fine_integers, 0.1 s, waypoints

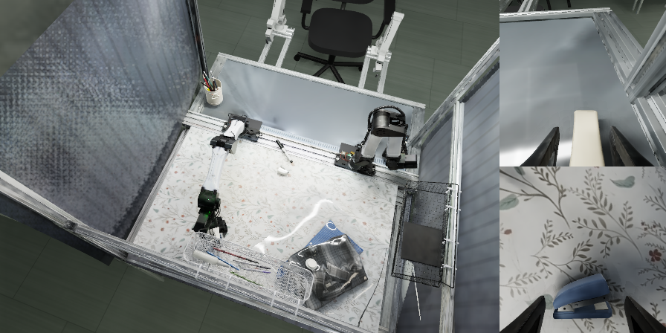R 579 -226 30, 36 22 -91, 58 -81 3, 79. L -163 483 15, -87 12 -47, 14 99 -1, 46. Camera 866 33 1448, -43 -14 -89, -32 95 0
57920,-22614,3029,-28303,-9211,-6349,7904,-16328,48278,1464,-1449,-20583,-783,4633

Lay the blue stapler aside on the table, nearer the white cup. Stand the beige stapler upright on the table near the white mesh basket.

57534,-22523,1737,-28080,-9288,-6034,6498,-16322,48276,1419,-1436,-20528,-768,3132
